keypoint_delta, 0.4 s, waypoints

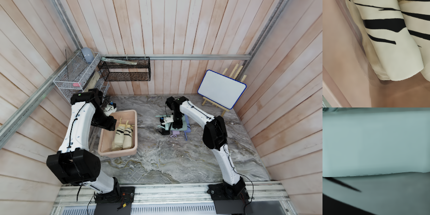R 107 747 442, 1 100 -2, 0 2 100, 47. L -300 586 336, -1 100 6, 96 3 -29, 65. Camera 800, 0 77 63, 100 0 0

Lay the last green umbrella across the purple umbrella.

R500499500499500483496500519 L500500500496500501504501499
